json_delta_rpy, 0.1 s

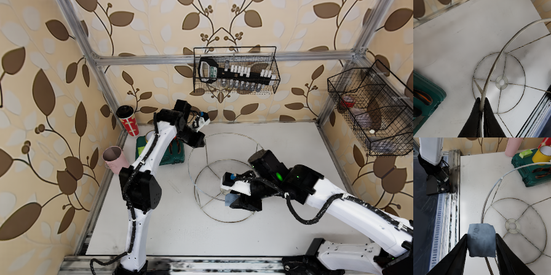R 183 -46 227, 13 67 -73, 98 -21 -2, 44. L 455 42 195, 16 -50 -85, -71 -66 25, 4. Camera -107 42 879, 66 -3 -75, -9 -100 -4

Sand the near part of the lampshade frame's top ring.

{"right": {"position": {"x": 2.8, "y": 9.5, "z": -0.7}, "rotation": {"roll": 0.1, "pitch": -0.1, "yaw": -2.7}, "grip": 0.00}, "left": {"rotation": {"roll": -0.1, "pitch": 0.0, "yaw": 0.1}, "grip": 0.00}}
